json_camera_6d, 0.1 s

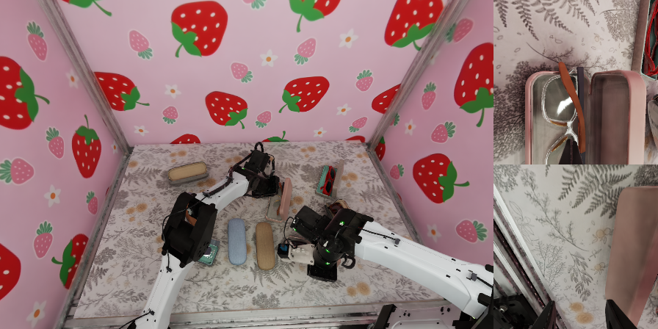R 195 294 667, -1 66 75, 23 -73 64, 41. L 111 104 905, 59 31 75, 81 -21 -55, 0. Camera 805, 2 -65 -76
{"right": {"position": [0.195, 0.294, 0.667], "rotation": [-0.974, -0.176, 0.142, 0.225, -0.732, 0.643], "gripper": 0.041}, "left": {"position": [0.111, 0.104, 0.905], "rotation": [0.011, -0.929, 0.370, 0.808, -0.210, -0.550], "gripper": 0.000}}

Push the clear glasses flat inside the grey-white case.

{"right": {"position": [0.195, 0.294, 0.666], "rotation": [-0.974, -0.175, 0.141, 0.225, -0.732, 0.643], "gripper": 0.041}, "left": {"position": [0.111, 0.122, 0.921], "rotation": [0.007, -0.926, 0.378, 0.815, -0.214, -0.539], "gripper": 0.000}}
